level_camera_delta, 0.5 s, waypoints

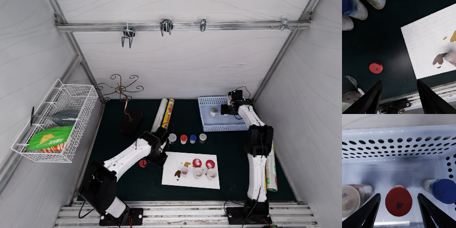R 389 857 702, 1 84 54, 100 0 -3, 74. L -86 815 325, 1 100 6, 90 1 -43, 72. Camera 905, -1 78 62, 100 1 0

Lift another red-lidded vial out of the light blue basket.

R500495500501499500499 L413503518493479501499
